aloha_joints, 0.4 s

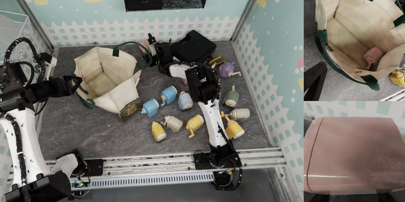R joints 22 140 98 18 -8 -2, 603 -29 63, 78 48 -42, 52 -86 -2, 61. L joints 20 58 71 -61 45 10, 262 279 302, 70 -48 -54, -28 -87 40, 94. Camera -158 1 873, 49 -3 -87, -6 -100 0
[0.345, 1.005, 1.233, -1.071, 0.781, 0.175, 1.00, 0.386, 2.449, 1.718, 0.309, -0.144, -0.039, 0.64]

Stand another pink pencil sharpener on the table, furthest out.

[0.345, 1.005, 1.233, -1.071, 0.781, 0.178, 1.00, 0.386, 2.489, 1.721, 0.359, -0.137, -0.036, 0.22]
